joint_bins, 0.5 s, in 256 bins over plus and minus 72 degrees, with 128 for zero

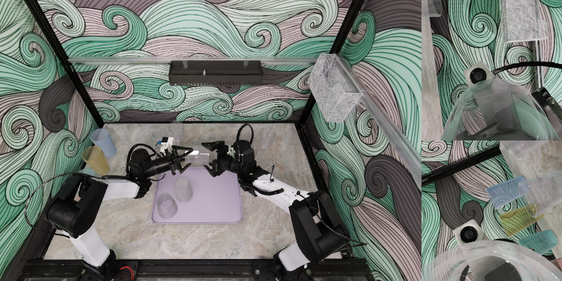R joints 27 88 49 22 -29 102, 366 -30 212, 53 81 -25, -42 0 -91, 82. L joints -22 101 43 61 46 -88, 358 23 213, 35 -93 4, -9 1 100, 71. Camera -129 -58 877, 65 0 -76, 0 -100 -1

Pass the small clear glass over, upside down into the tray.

128 128 128 128 128 128 255 128 127 128 127 128 128 145
